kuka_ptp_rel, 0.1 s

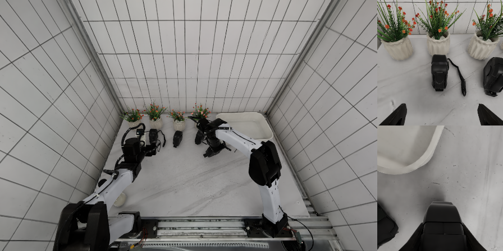R joints 34 125 108 -73 18 100, 379 -106 81, 18 -27 -95, -90 -43 -5, 43. L joints -1 73 33 9 0 0, 379 293 134, 87 -3 -50, -3 -100 0, 85. Camera -53 61 796, 65 0 -76, 0 -100 0

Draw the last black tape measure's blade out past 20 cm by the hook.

R: PTP_REL {A1 0.03, A2 0.17, A3 0.35, A4 -0.33, A5 0.08, A6 0.07}
R: GRIP(29.5)
L: PTP_REL {A1 -2.36, A2 1.01, A3 -1.24, A4 2.52, A5 2.69, A6 1.51}
L: GRIP(74.5)
